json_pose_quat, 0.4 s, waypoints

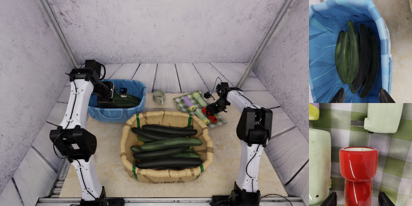R 496 -326 52, 21 11 -97, 43 -91 -1, 48. L 459 269 258, 38 -28 -88, -90 9 -42, 39. Camera -70 61 803, 66 -1 -75, -3 -100 -1
{"right": {"position": [0.496, -0.326, 0.052], "rotation": [0.032, -0.969, -0.215, -0.117], "gripper": 0.048}, "left": {"position": [0.459, 0.269, 0.258], "rotation": [0.057, -0.630, 0.737, -0.238], "gripper": 0.039}}

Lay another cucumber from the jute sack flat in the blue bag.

{"right": {"position": [0.459, -0.338, 0.139], "rotation": [0.031, -0.968, -0.217, -0.122]}, "left": {"position": [0.383, 0.177, 0.273], "rotation": [0.013, -0.678, 0.704, -0.209], "gripper": 0.040}}
